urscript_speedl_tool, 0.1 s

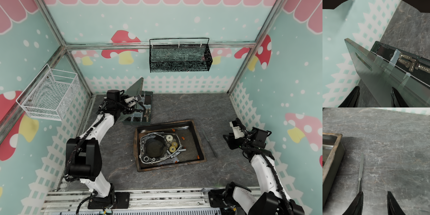R 393 746 385, -22 65 73, 96 2 28, 34. L -172 684 584, 35 53 78, 44 64 -63, 45. Camera 886, 1 79 62, 100 -1 0

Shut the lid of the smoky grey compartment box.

speedl(in_tool([0.000, 0.000, 0.000, 0.00, 0.00, 0.00]), a=5) # right
rq_move(159) # right
speedl(in_tool([0.012, 0.109, 0.103, -0.21, -0.12, 0.17]), a=5) # left
rq_move(129) # left
